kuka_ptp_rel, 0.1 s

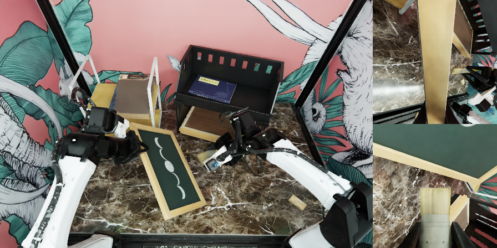R joints 31 88 76 -44 -20 -98, 304 -47 191, 25 57 -78, 62 52 58, 37. L joints -8 68 79 -68 27 -37, 262 193 279, 42 -52 -75, 21 -74 63, 14. Camera -120 52 880, 63 0 -77, 1 -100 0

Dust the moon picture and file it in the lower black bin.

R: PTP_REL {A1 1.29, A2 2.69, A3 2.78, A4 -0.42, A5 -0.31, A6 -0.93}
R: GRIP(0.0)
L: PTP_REL {A1 -1.17, A2 0.52, A3 -1.72, A4 0.53, A5 -1.35, A6 -1.86}
L: GRIP(0.0)
